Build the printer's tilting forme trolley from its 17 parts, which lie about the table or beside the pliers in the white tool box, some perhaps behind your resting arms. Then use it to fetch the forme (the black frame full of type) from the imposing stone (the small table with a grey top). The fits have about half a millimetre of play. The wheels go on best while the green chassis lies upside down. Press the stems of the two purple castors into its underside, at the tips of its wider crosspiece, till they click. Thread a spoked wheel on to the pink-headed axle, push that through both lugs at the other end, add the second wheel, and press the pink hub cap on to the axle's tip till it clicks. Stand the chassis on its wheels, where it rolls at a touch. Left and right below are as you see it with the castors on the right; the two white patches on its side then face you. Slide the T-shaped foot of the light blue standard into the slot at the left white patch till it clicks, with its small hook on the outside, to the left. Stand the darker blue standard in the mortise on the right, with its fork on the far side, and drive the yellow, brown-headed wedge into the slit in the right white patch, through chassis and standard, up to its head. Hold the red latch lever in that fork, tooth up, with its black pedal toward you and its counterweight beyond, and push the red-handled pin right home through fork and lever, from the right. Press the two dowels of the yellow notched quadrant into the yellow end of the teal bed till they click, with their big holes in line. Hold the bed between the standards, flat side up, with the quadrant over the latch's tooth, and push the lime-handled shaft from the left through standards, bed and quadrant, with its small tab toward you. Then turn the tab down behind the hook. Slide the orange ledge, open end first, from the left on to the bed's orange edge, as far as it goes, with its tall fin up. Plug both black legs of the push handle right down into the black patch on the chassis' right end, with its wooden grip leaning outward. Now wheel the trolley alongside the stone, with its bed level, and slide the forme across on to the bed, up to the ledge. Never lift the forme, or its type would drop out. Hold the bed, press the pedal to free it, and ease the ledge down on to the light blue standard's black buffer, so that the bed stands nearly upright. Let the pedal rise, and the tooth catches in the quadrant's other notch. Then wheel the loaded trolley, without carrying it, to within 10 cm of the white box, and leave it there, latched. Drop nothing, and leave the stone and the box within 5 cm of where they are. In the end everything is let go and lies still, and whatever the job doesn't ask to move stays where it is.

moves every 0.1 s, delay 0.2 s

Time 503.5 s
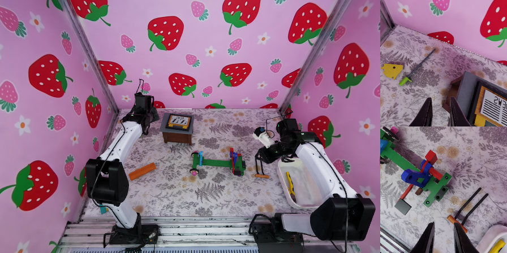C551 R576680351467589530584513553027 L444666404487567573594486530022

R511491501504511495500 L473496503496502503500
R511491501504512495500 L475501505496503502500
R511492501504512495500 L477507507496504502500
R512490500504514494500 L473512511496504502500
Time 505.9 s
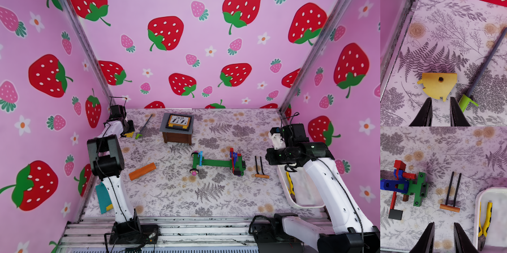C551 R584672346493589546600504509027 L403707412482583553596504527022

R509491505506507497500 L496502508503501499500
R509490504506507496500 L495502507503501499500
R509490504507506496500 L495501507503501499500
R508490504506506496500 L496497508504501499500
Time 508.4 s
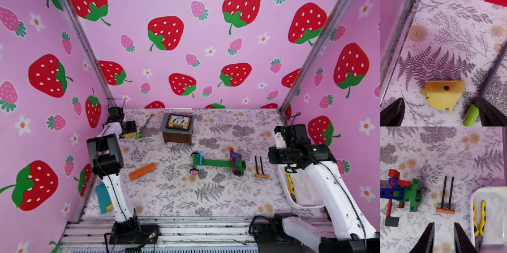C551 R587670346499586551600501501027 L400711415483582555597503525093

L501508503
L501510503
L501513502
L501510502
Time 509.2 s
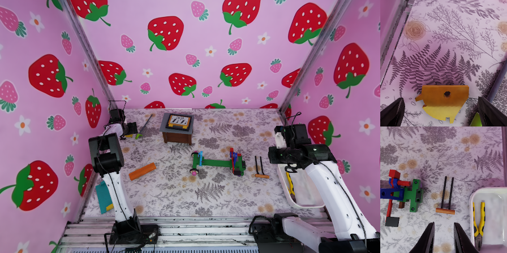C551 R587670347499586551600500501027 L399715416483582555597502526093

L502508503
L502507503
L502506504
L502508505
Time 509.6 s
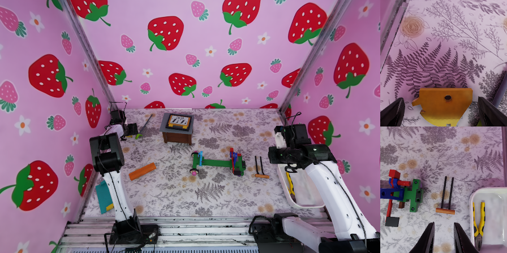C551 R587670347499586551600500501027 L399718416484582555597502526093

L502510505
L502508504
L503505502
L503501502
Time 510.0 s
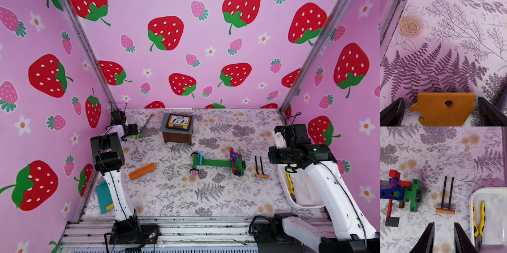C551 R587670347499586551600500501027 L399720417483582555597502526093

L503500502
L503501501
L503501501
L503501501
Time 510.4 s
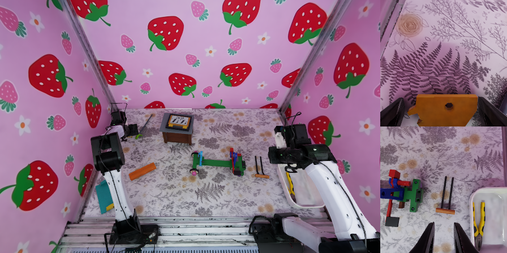C551 R587670347499586551600500501027 L399721418483582555597502526093

L503501501
L502501500
hold
L500501500500500500460
L501501500500500500460
L501501500500500500460
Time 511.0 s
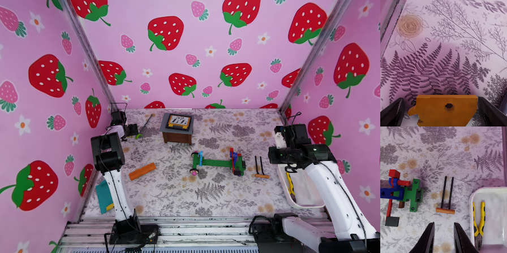C551 R587670347499586551600500501027 L399721418483582555597502526085

L500501500500500500460
L500501500500500500460
hold
L502488499
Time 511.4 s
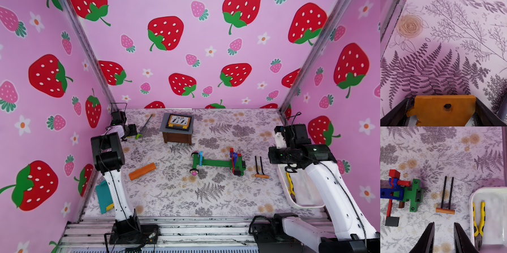C551 R587670347499586551600500501027 L399721418483581556597502526077

L503476499
L514469493499504500490
L525462488499507500490
L534459480500511501490
L539458475501513501490
L538464472500514501490
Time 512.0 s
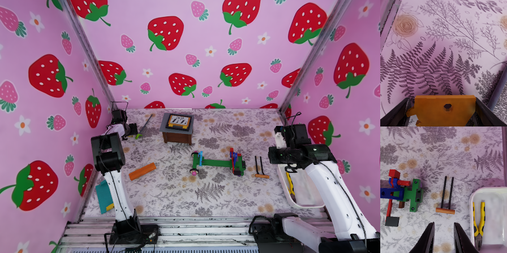C551 R587670347499586551600500501027 L403718417485583554597502523077

L536471471499514501490
L536475468499514501490
L536477465498514501490
L527480474499511501490
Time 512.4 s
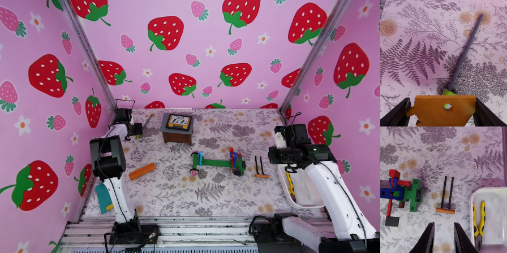C551 R587670347499586551600500501027 L414709410492582556599502511077

L525480474500511501490
L526482470500511501490
L531483462499513501490
L526482472500511501490
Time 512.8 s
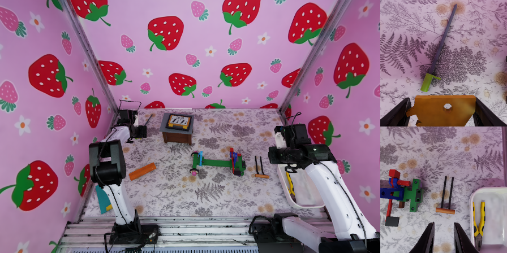C551 R587670347499586551600500501027 L423705403498583556600502501077

L525482471501512501490
L525486467501512501490
L528489458500513501490
L523488470501511501490
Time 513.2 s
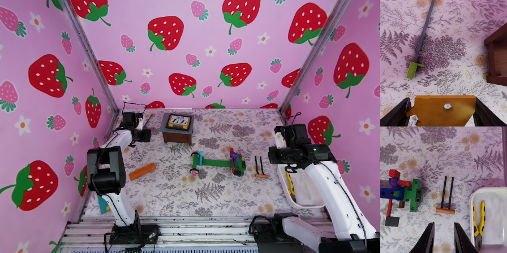C551 R587670347499586551600500501027 L432703393504584555599502489077

L523488470501512501490
L523492467500513501490
L528496458499514501490
L523494467500512500490
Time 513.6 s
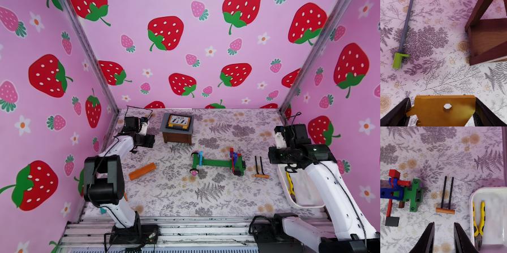C551 R587670347499586551600500501027 L439701385509583554598503479077

L524496468501513500490
L525500467501514500490
L530503460500517501490
L524499472501514500490
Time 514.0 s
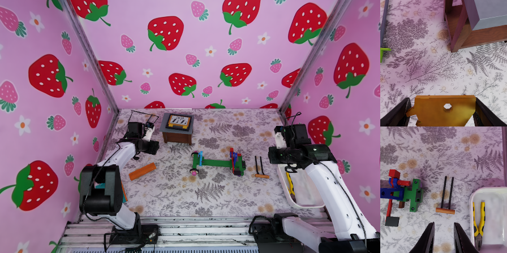C551 R587670347499586551600500501027 L446701377515584553595503469077

L524499474502515500490
L526503472502516500490
L528507468501517500490
L532507467502520499490
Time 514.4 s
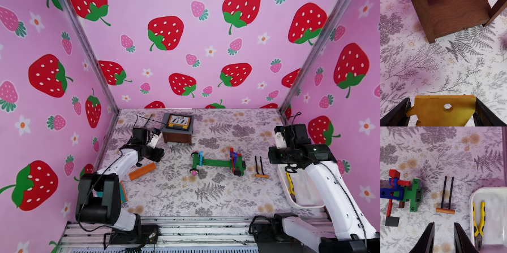C551 R587670347499586551600500501027 L454703369522584550590503456077

L531506470503521499490
L528505473503519499490
L528505471504520499490
L528506469504521499490
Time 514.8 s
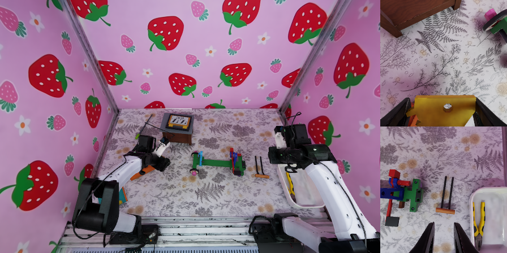C551 R587670347499586551600500501027 L463707359530585544580502441077

L525506470504519498490
L524506471503518498490
L521505473504517498490
L519505474504516498490
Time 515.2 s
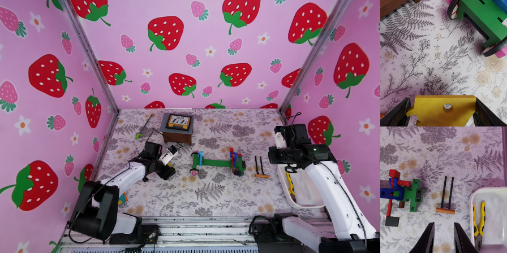C551 R587670347499586551600500501027 L471711351538584538568502427077

L515504476503514498490
L510500484503510498490
L506502489503507498490
L504505492503505498490
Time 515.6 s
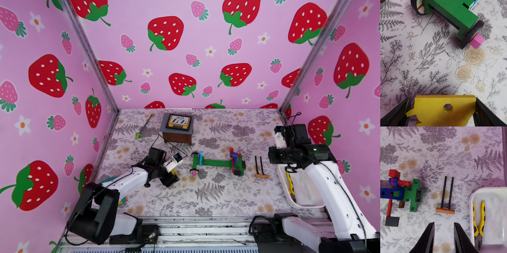C551 R587670347499586551600500501027 L476714344543584533558502418077

L503508492502505498490
L503508492501504499490
L503508493501504499490
L503509493501504499490
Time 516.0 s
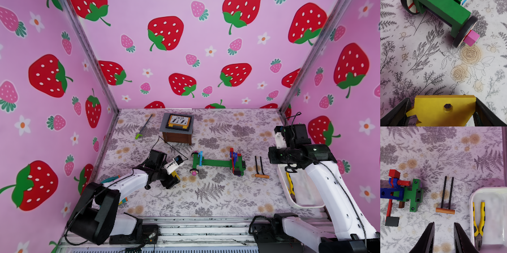C551 R587670347499586551600500501027 L477716343545583533555503417077

L502510492500504499490
L502508492500504499490
L502505492500503499490
L502502493500503499490
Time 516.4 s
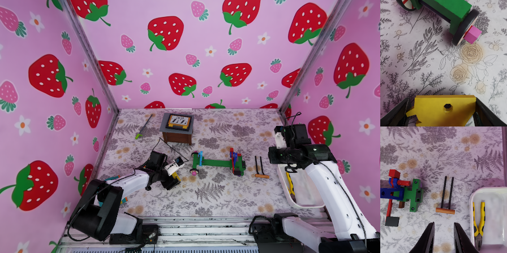C551 R587670347499586551600500501027 L478718343546583533554504416077

L502502493
L501502492
L501502492
L501501493
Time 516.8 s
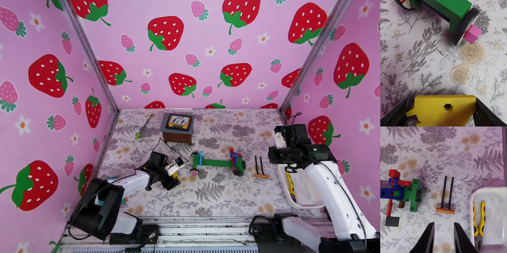C551 R587670347499586551600500501027 L478719343546582533554504416077

L501500496
L501498498
L500498499
L500498499
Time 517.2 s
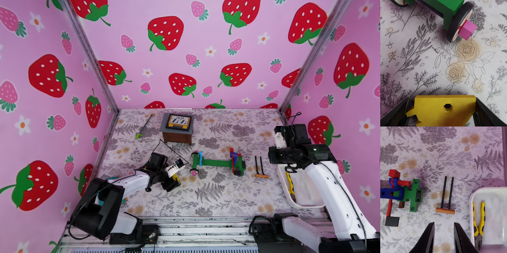C551 R587670347499586551600500501027 L478720341547583531552503415077

hold
hold
hold
hold
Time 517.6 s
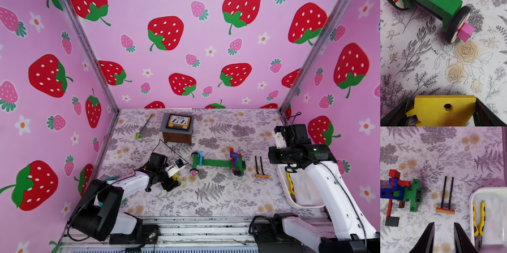C551 R587670347499586551600500501027 L478719341547582532552504414077

hold
L498503500500500500490
L498506500500500499490
L498508501501500498490
L499508503502500497490
L499505505
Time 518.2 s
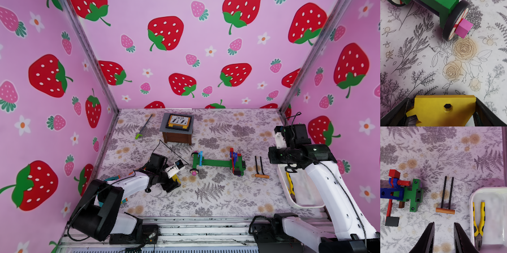C551 R587670347499586551600500501027 L478720340548582531551503414077

L499503507
L498503505
L498504505
L497504504
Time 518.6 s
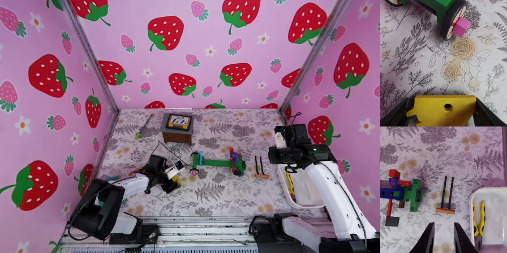C551 R587670347499586551600500501027 L479721340550581532551502414077

L497504504
L497504503
L500500500500500500490
L500500500
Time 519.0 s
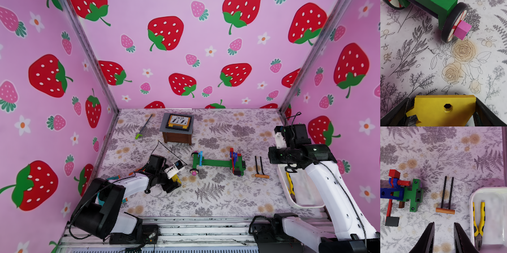C551 R587670347499586551600500501027 L479721340552579532551502414077

hold
hold
L500500500500500500515
L500500500500500500515
L500500500500500500513
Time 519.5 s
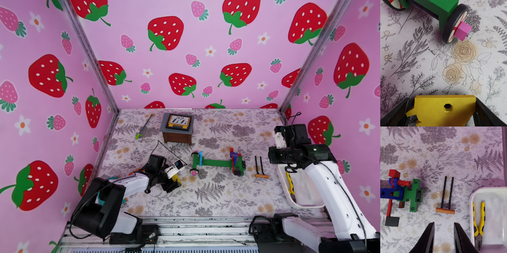C551 R587670347499586551600500501027 L479721340552579532551502414077

hold
hold
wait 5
R491493506499493499540 L497494499
R481485512498486498540 L495487497
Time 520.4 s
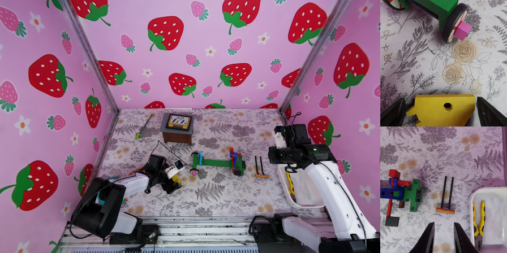C551 R587670347499586551600500501027 L479721340552579532550502414091

R471478518497480498540 L493481496
R465478518497476498527 L493476497
R463481514496474497516 L491475500500500501500
R463484511495473497500 L489474504500500503500
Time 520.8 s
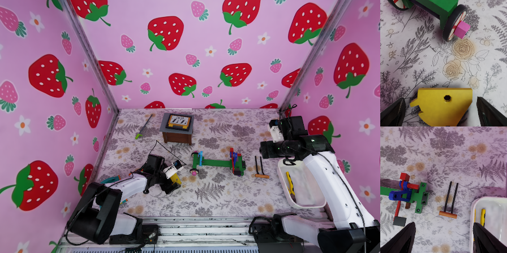C551 R581664352494586550599499513082 L477718340551580533551503414091

R461486509495473497500 L482475509500499506500
R461488508495473497500 L475478513500497510500
R459490505495472497500 L467483515500496513500
R458492504495472497500 L463486514499496516500
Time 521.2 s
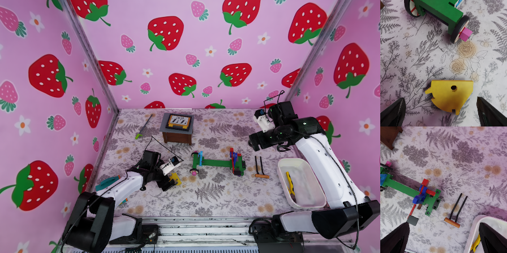C551 R568657359483588544591497541092 L472711343547581535553505415091

R457494502495472497500 L460490512498496517500
R457497500495472497500 L459492510497497518500
R456501498495472497500 L457496508496497518500
R456503497495472497500 L456497506495498518500
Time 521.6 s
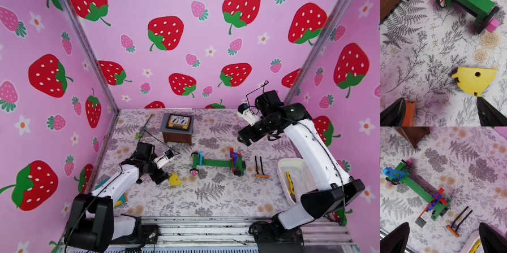C551 R557653363475589538579496561092 L462707348535586537556513418091

R455508496496472497500 L456497505495498517500
R455512495496472498500 L456497504494499517500
R469512493496480498500 L469497501495500513500
R470515493496481499500 L470497500495500512500
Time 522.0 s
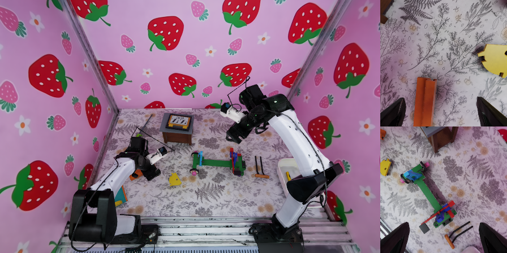C551 R543653365468590529560496580092 L449706350519592535557518420091

R468518493497480499500 L469497498495500512500
R469516494497482500500 L470496500495500511500
R465522494497481500500 L469495499495500511500
R463524495498480500500 L469495498494500511500
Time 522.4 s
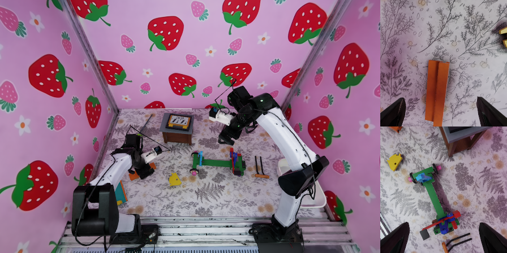C551 R533657364465591520544497590092 L440707351508595531556521420091

R464523495499481501500 L470495497494500511500
R462526494499480502500 L469495496493500511500
R462527494499481502500 L469495495492501511500
R464529493499481502500 L469495494492500510500
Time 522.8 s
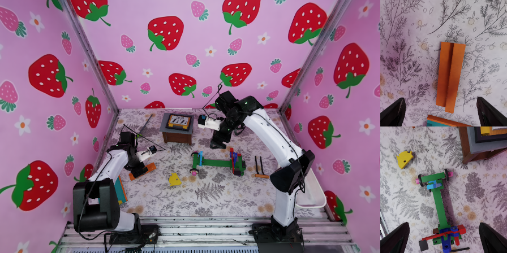C551 R524663363463592512527498596092 L431706351499596527555523420091

R463534489498480501500 L469495493491501510500
R463537487497480500500 L469494491491501510500
R464536487497481501500 L469494490491501509500
R465537484497481501500 L469494489490501509500
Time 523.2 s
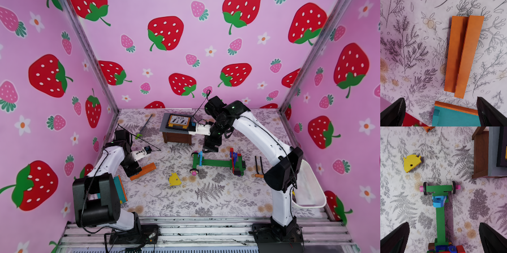C551 R514670362461592506510498599092 L422705350490597521553523418091

R466537482497480501500 L470495488489501509500
R467537481497480501500 L471495488489501508500
R467538479497480501500 L471495486489501508500
R469539477497480501500 L470495484488501508500
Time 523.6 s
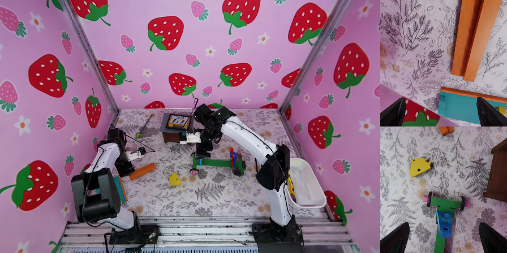C551 R504680358460592498492498600092 L413705348483598513552520417091

R472537477497482501500 L472495484488502507500
R473537475497482502500 L470497483487502507500
R475536476497483502500 L471499482487502507500
R479533477496485501500 L474500482487502506500
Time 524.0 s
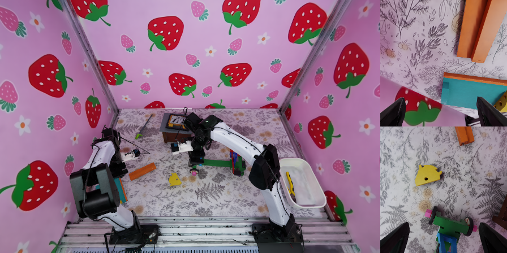C551 R495689353460591491474498597092 L404705345477597505551516415091

R483529479496487501500 L479500484488502505500
R487526481496489500500 L482499486490502504500
R490522482496490500500 L485499488492502503500
R492521483496491500500 L488499489493501503500
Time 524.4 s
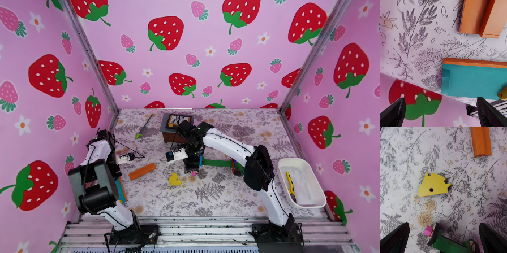C551 R488697349460590485461498592092 L396706341472596495549510413091

R493520483496492499500 L490499491493501502500
R495519484496493499500 L492499492494501502500
R495519484495494499500 L491499492494501502500
R496519484495494499500 L491497492494500502500
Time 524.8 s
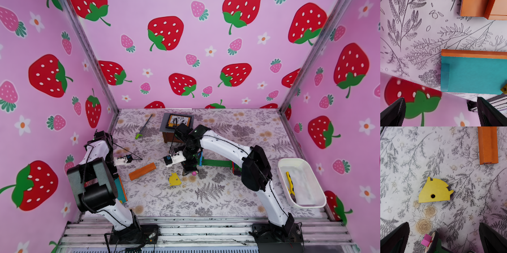C551 R486699347460590484456497590092 L393707339471595492548507413091

R497520484495494498500 L491498493494500502500
R498519485495495498500 L493497494495500502500
R500517486495496498500 L496496495496500502500
R501514487495497498500 L497496495497500501500
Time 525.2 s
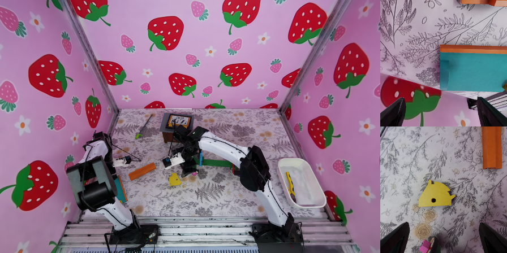C551 R484701346460590482453496588092 L392708338470595489548505412091

R502513488495498498500 L497496496497500501500
R501512488495498498500 L498496496497500501500
R502512488495498498500 L498496496
R501510489496498498500 L499497496
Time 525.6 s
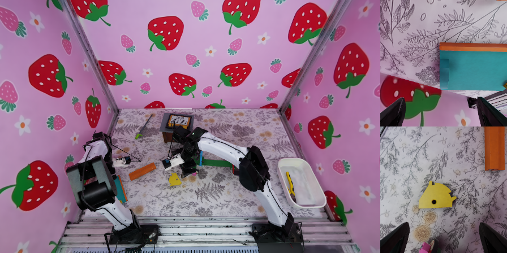C551 R484702345460590482452497588092 L391708338469594488547505412091

R501508492497498498500 L500499496
R501504496 L500500498
R501502499
R501499500
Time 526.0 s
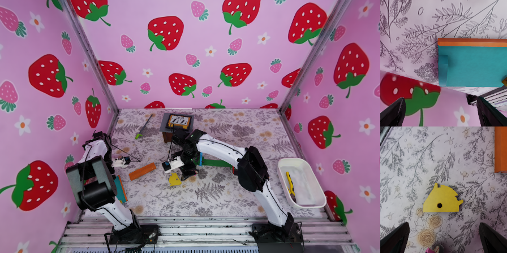C551 R484704343462590478450500587092 L391707337468594486547503412091

R501498501
R501498501
R501498501
R500498501
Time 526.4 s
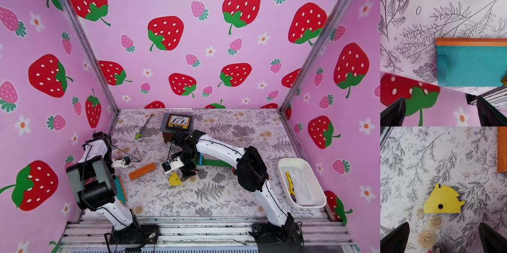C551 R484705342462590477450501586092 L391707337468594486547503412091

R500498501
R499498502
R499498502
R499498502
R500498501
hold
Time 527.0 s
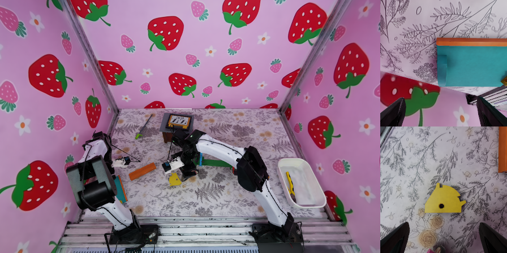C551 R484705342462590477450501586092 L391707337468594486547503412091

hold
R500502500 L500503500500500500460
R499505500 L499506500500500500460
R499508499 L499509499500500500469
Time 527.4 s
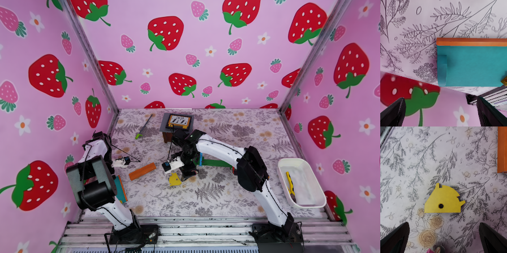C551 R484705342462590477450501586092 L391707337468594486547503412081

R499510499 L499511499500500500489
R499511498 L500511498500500499494
R499512497 L501513496
R498513497 L501514495
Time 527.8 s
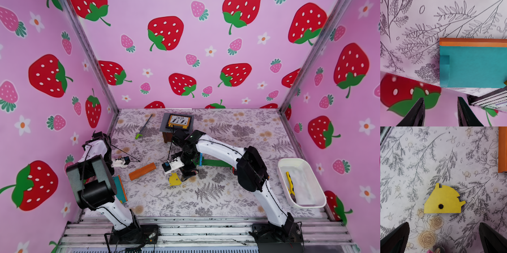C551 R484705342462590477450501586092 L390708338468594486548504412041

R499515496 L501515495
R498515496 L501515496
R498514496 L502513497
R497514496 L502513497
